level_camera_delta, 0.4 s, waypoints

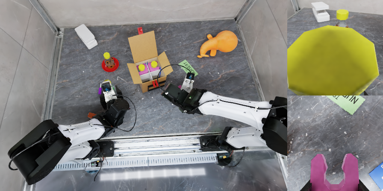R 180 734 269, 15 82 55, 96 1 -28, 53. L -172 717 286, -25 36 90, 96 -1 28, 50. Camera 804, -1 94 34, 100 2 0

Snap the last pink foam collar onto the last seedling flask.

R447467410499412498459 L537462477498562504458
